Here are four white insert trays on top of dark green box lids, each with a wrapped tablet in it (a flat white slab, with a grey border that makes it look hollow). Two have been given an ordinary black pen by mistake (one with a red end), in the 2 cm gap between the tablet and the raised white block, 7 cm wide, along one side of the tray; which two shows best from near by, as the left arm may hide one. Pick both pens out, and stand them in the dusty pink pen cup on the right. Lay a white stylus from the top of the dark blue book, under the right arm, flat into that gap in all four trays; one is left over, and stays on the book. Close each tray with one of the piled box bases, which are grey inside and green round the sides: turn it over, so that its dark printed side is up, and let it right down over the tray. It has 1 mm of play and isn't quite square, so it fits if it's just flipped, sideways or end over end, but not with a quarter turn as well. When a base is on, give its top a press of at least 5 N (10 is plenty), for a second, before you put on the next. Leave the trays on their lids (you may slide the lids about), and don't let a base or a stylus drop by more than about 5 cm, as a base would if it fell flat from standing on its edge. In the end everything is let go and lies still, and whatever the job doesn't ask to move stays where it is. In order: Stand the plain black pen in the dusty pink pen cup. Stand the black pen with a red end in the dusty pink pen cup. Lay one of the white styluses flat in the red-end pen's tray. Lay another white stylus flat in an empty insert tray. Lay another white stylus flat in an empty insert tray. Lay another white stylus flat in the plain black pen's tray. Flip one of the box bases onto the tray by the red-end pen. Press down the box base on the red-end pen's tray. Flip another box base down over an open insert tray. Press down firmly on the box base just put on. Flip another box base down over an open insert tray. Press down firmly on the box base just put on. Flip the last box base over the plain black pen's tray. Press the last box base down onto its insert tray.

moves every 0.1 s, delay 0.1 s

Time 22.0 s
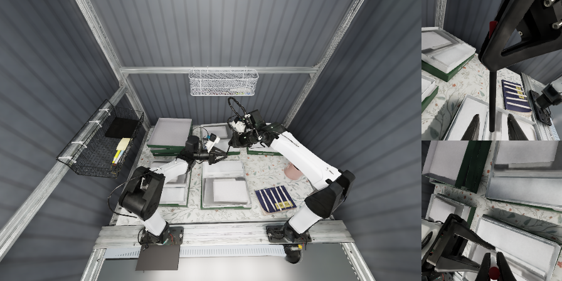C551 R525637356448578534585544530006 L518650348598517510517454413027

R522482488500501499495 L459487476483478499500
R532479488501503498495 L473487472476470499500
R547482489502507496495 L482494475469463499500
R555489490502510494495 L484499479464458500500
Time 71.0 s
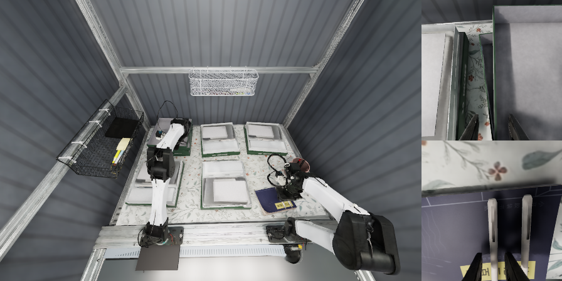C551 R597694303500600496600500508024 L431673378436577504508500600029

R500503507
R500503507
R500503506
R500502507
R500502507
R500502506
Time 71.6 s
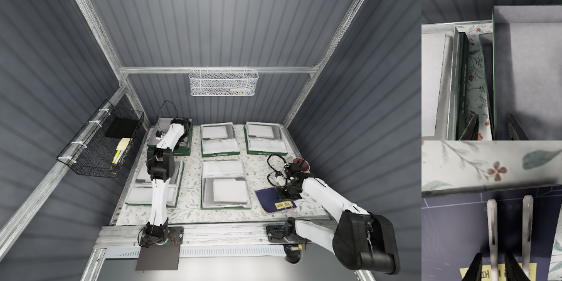C551 R597694303500600496600500507024 L431673378436577504508500600029

R500502505
R500502505
R500502505
R500502505
R500502505
R500502505
R500502505
R500502505
R500502505
R500502505502499500476
R500502505502499500476
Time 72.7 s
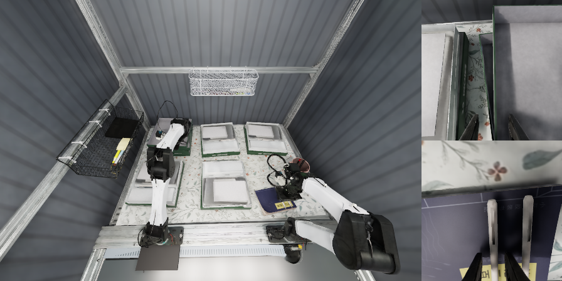C551 R597694304500600498600500508009 L431673378436577504508500600029

R500502503501499500492
R501502501500499500494
R501502500500499500494
R501502500500499500494
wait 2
R501490500
R501477500
R500456502
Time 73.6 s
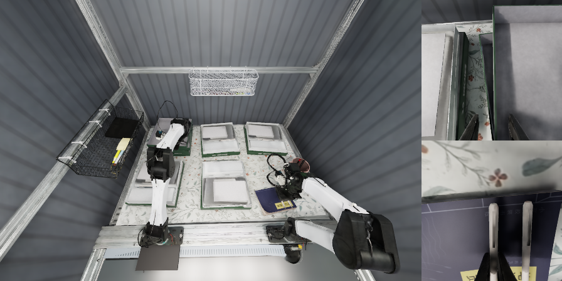C551 R597694304500600497600500508006 L431673378436577504508500600029

R499437503
R482433507503487499494
R465440505502476499494
R447462506501464498494
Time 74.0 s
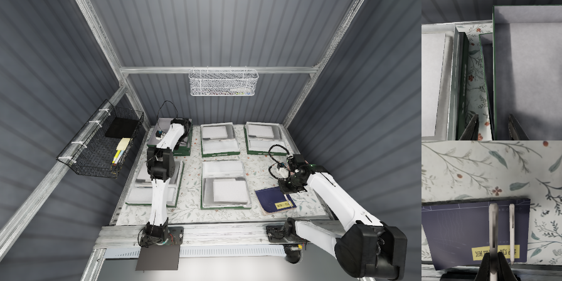C551 R592676311500600505598499521006 L431673378436577504508500600029

R441478511503459497494
R438490518504456496494
R438492526508454496494
R436492534512453497494
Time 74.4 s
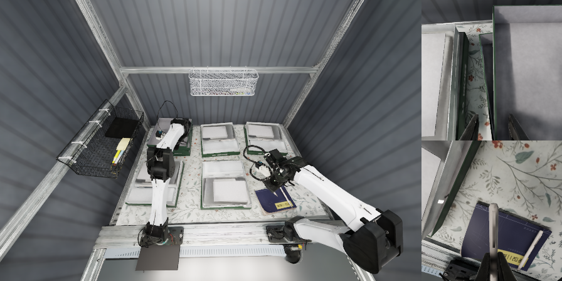C551 R573673313499600505581498559006 L431673378436577504508500600029

R434493538514451499494
R435495538514452499494
R437497538514453499494
R446496535513458500494
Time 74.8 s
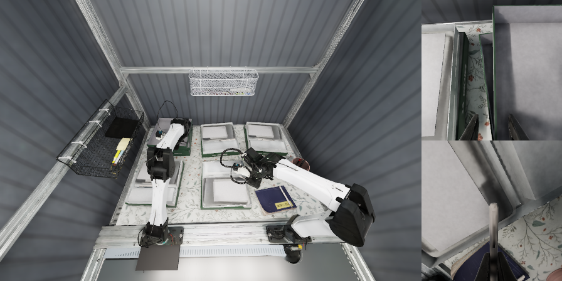C551 R549675323496599513537490592006 L431673378436577504508500600029

R453494531512463500494
R463497528510470501494
R469501526509475501494
R480509524507483500494
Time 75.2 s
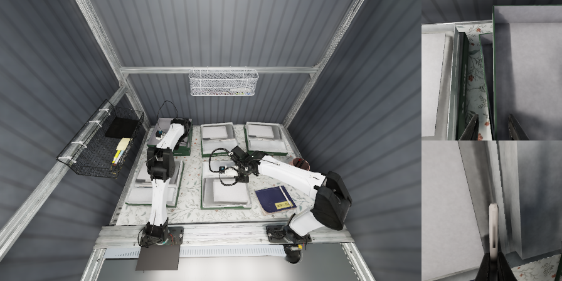C551 R537677329491598518509483598006 L431673378436577504508500600029

R488514522505490500494
R493511517504494501494
R496509513504497502494
R499503508503498501494
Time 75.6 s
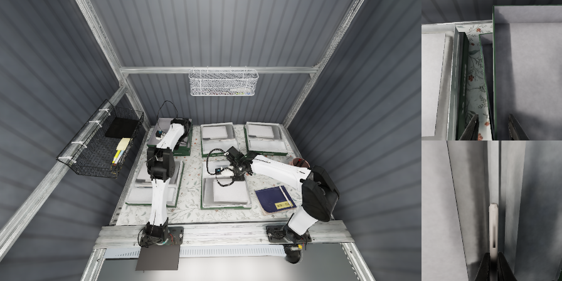C551 R533683333489598519498480598006 L431673378436577504508500600029

R502501505
R502498505
R503498504
R504498503
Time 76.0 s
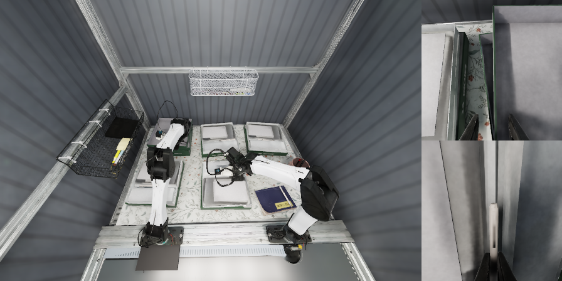C551 R532684334488597521497479598006 L431673378436577504508500600029

R504498503
R504498502
R503498501
R501498501
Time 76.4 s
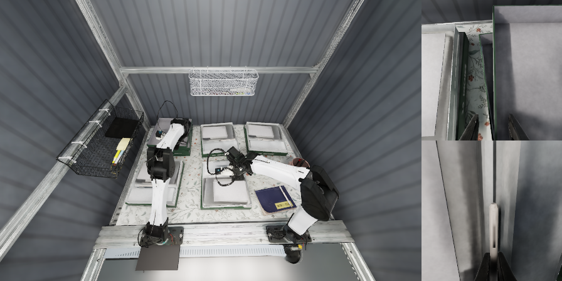C551 R532684335488597521496478598006 L431673378436577504508500600029

R500498501
hold
R500498501
R500498501
R499498501
R499498501
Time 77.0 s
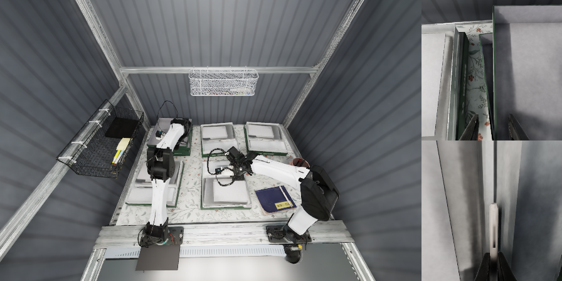C551 R533684335488597521496479598006 L431673378436577504508500600029

R498498501
R498498501
R499499501
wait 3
R500500500500500500514 L500500500500500500470
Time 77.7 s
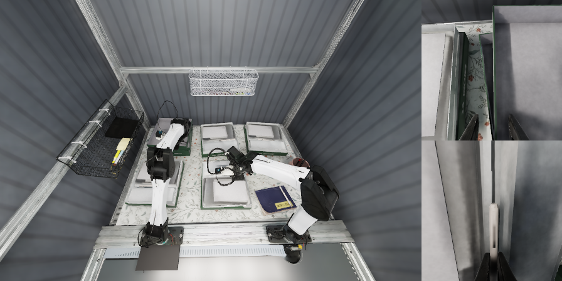C551 R533684335488597521496478598006 L431673378436577504508500600029

R500500500500500500506 L500500500500500500470
L500500500500500500488
hold
hold
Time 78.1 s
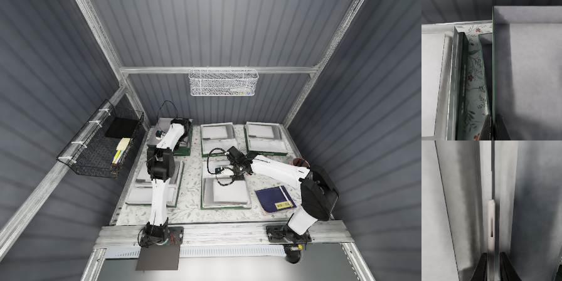C551 R533684335488597521496478598012 L431673378436577505508500600002

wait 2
R500488496
R500477493
R501462492498506508500
R504451492496513517500
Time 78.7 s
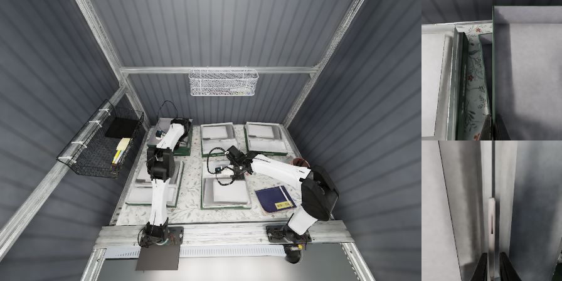C551 R533682335489597520497479598012 L431673378436577505508500600002

R506449493492522528500 L500489499502500500498
R506453496489528536500 L500477499504500500498
R503461497486531541500 L502459499508501500498
R499468494484530543500 L503441499512502500498
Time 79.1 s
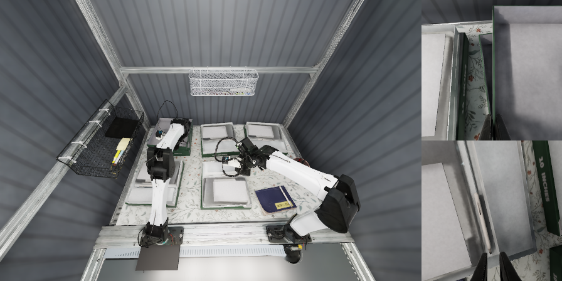C551 R537667336470593521523485596012 L431673378436577504508501600002

R495469494484529545500 L515430496513511500498
R493464497485530547500 L526427492513519500498
R492460499487530548500 L543439486508530501498
R493457502488530548500 L552456485503537503498
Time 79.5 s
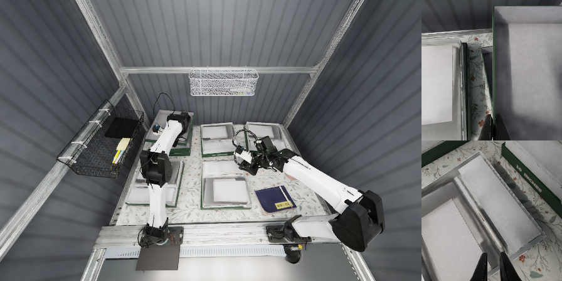C551 R540660335444579524555514583012 L435656374438577517518492598002

R493459503489530548500 L556471488500540504498
R495460505489530548500 L556477490499541503498
R496463507489530549500 L556478492499541502498
R498463509490530549500 L557475491500541501498
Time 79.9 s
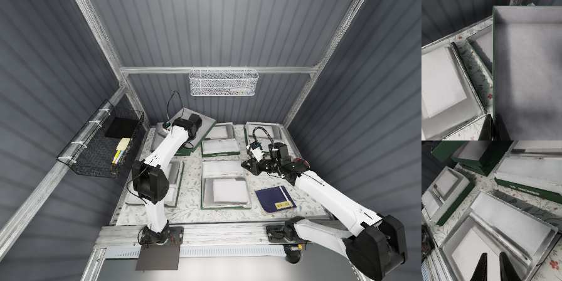C551 R542653335425553540566553553012 L454647366448576539559500580002

R501463511492531549500 L552475492501537499498
R504461512493532549500 L548478493501533499498
R507459513494534548500 L536483497501525498498
R508457513494534548500 L529488500501519498498
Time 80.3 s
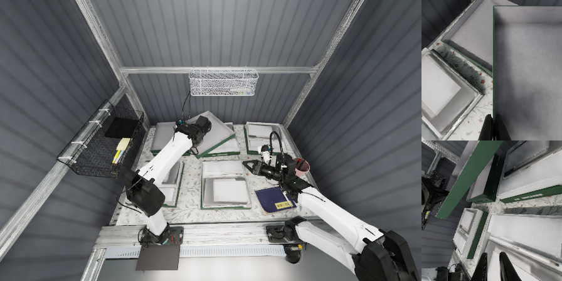C551 R543650336425532557554580526012 L467641362461577550581503558002

R510459512495533545500 L519492502502512497498
R514462513496532542500 L514492504504507496498
R514467516497530538500 L510492505505504495498
R513470518497528534500 L509491505505503494498
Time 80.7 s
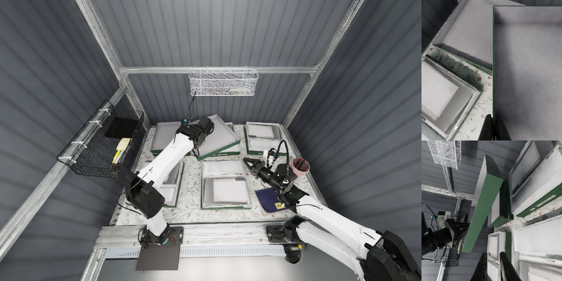C551 R542644338436513576526596505012 L470641361465578552587507548002

R506477528499521526500 L509491505505502494498
R499482535501516519500 L509491505506502494498
R496480533504510513500 L507491505506501495498
R495472525507506511500 L506493504504501496498
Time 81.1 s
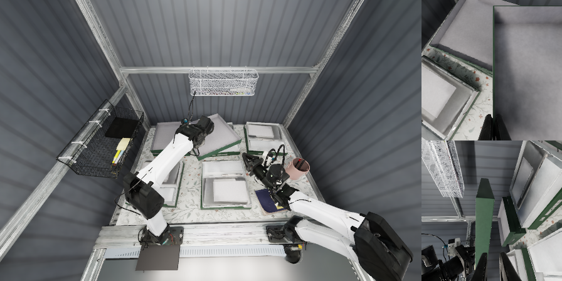C551 R542645347450510586508599493012 L471640361467578554588504547002

R498469512509503509500 L504497503502501497498
R500473506508502507500 L503500502
R501480502507501506500
R501484501506501505500
